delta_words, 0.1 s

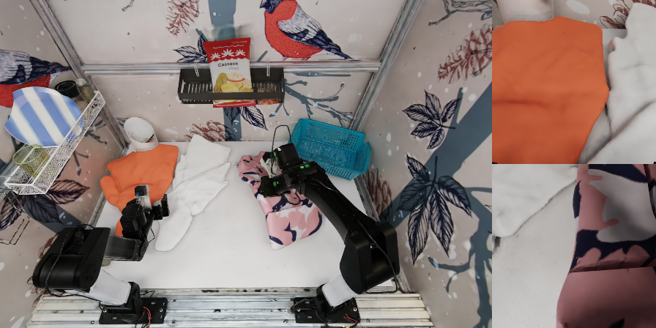R 53 697 457, -50 81 29, 85 40 35, 9. L -370 793 486, -7 30 95, 100 2 7, 90. Camera 879, 0 77 64, 100 1 0

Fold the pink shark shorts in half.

R left 30 near 6 tipaway 3 cw 4 tipright 6 close 9 L right 0
